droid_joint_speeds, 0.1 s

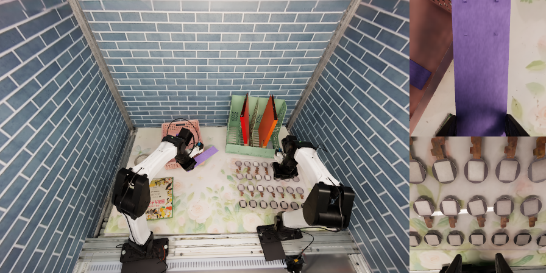R joints -13 79 63 -74 0 -5, 215 -354 133, -1 1 -100, -16 -99 -1, 33. L joints -30 104 88 -59 8 25, 332 90 140, 14 -23 -96, -82 -57 2, 46. Camera -139 68 891, 66 -8 -75, -11 -99 1

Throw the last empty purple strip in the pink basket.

[0.00, 0.00, 0.00, 0.00, 0.00, 0.00, 0.65, 0.05, 0.34, 0.46, -0.09, -0.17, -0.64, 0.54]
